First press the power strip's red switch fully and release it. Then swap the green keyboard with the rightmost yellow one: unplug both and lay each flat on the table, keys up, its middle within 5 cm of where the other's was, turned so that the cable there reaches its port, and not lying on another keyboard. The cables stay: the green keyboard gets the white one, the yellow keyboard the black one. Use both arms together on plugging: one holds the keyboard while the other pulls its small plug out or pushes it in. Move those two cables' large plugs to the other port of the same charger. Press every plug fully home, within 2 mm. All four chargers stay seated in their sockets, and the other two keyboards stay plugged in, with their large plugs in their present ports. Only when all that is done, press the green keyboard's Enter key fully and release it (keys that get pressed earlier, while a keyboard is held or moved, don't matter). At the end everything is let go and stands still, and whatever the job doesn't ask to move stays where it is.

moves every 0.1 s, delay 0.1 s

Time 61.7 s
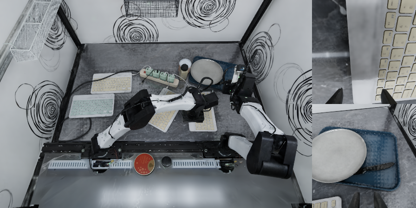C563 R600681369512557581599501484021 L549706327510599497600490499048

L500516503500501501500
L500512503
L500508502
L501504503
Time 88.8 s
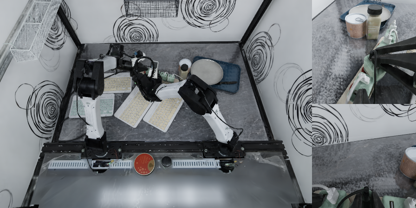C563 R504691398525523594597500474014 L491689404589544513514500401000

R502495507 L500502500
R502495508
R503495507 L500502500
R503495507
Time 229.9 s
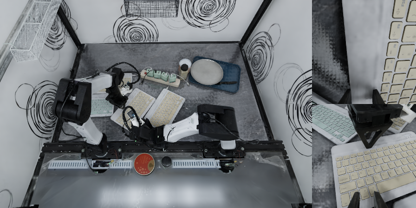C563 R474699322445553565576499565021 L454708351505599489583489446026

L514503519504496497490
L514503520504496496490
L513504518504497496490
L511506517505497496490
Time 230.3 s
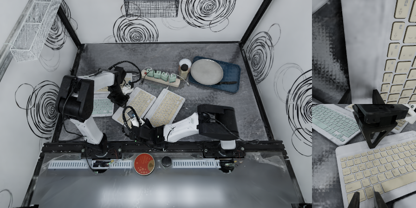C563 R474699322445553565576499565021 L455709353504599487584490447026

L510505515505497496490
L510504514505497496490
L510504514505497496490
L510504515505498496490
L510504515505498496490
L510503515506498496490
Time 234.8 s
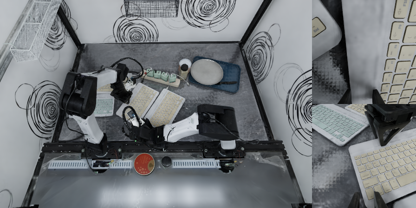C563 R474699322445553565576499565021 L459709359508599492585489448026

L498499498
L498499498
L498499498
L497497497
L496496495501499500490
L495497492500500500490
L493499489
L494502489
L495504490
L496503493
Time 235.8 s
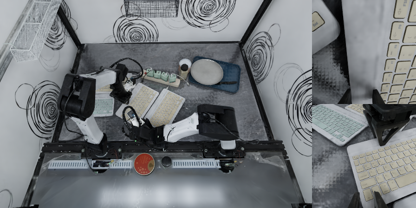C563 R474699322445553565576499565021 L459708358508599493584489448026

L496502494
L496502494
L496502494
L496501495
L497500498
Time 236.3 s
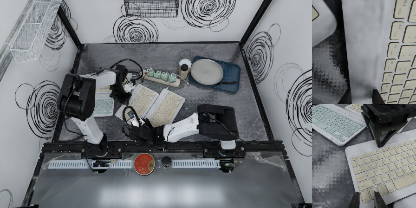C563 R474699322445553565576499565021 L458709357508599492584489448026

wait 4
L500501501
L499503503
L499504503
L500505502
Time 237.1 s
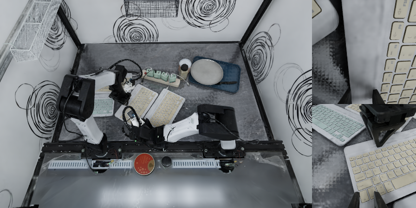C563 R474699322445553565576499565021 L458709357508599492585489448026

L500506501
L500508500
L500508498
L500507498
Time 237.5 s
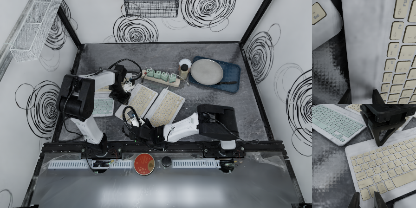C563 R474699322445553565576499565021 L458709357508599493585490448026

L499506497497500501508
L498504496497500501500
L498503498497500501514
L498502500498500501507
L498502500
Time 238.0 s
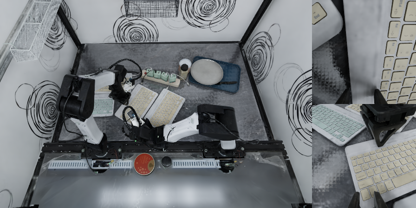C563 R474699322445553565576499565021 L458709357508599493585490448034

L499502500
L499502500
L499502500
L499502500
L499502500
L499502500
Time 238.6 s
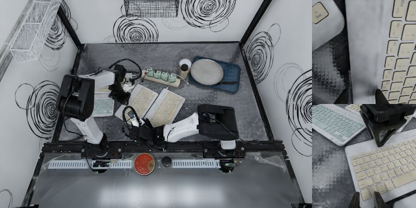C563 R474699322445553565576499565021 L457709358508599494585490448034

L499503499
L499503498
L499503498
hold
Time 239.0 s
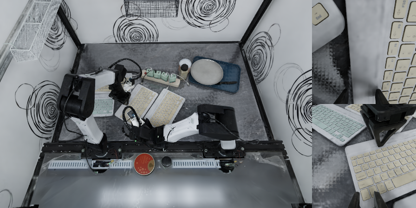C563 R474699322445553565576499565021 L457709358508599492585489448034

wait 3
L500496500
L500492499
L504478510507500498500
L507464520515500495500
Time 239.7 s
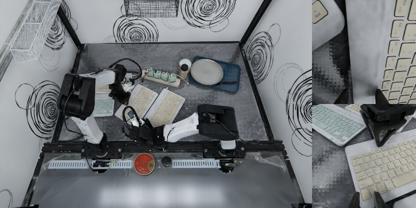C563 R474699322445553565576499565021 L457709358507599491585489448034

L512454528526499491500
L517449531534499487500
L522456538541498484494
L527467543544498482494
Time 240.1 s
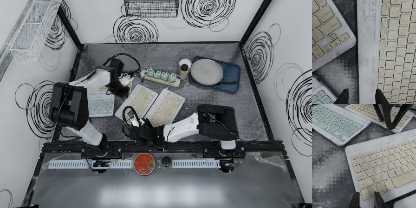C563 R474699322445553565576499565021 L459696364514598514585496447033

L531478549543497482494
L535479556542498481500
L538473559539498481500
L538467561537499482500
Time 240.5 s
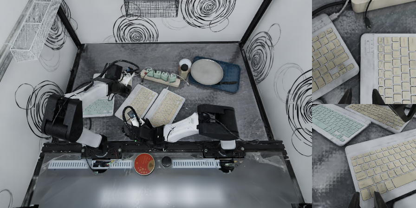C563 R474699322445553565576499565021 L465694373525585545585502448026

L539471558531500483500
L537477553526500485500
L529495537515500489500
L524506526508500492500
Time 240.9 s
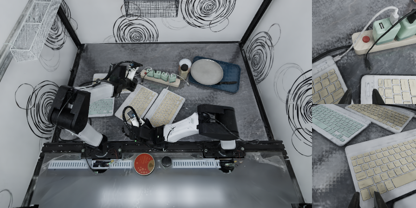C563 R474699322445553565576499565021 L474693387533571562586504449026

L517513515503500495500
L512519507499500497500
L509509505501500497500
L509497507503500496500
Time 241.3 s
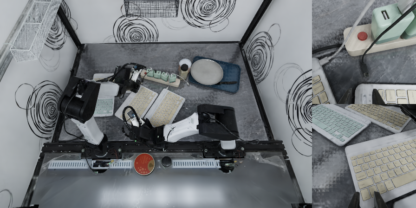C563 R474699322445553565576499565021 L476703388533574559586502449026

L509487509506500496500
L510486510506500496500
L509486509506500496500
L509487508506500496500
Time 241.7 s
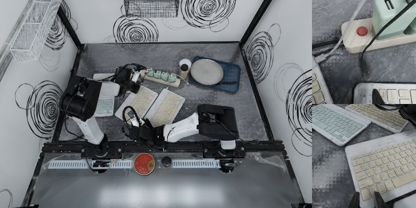C563 R474699322445553565576499565021 L476704388533574558586501449026

L507489507506500496500
L505491506504500497500
L503494503503500498500
L502497501
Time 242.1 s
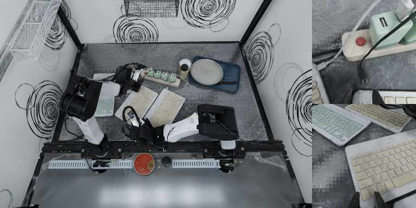C563 R474699322445553565576499565021 L478701390535571561586501449026

L501498500
hold
hold
hold
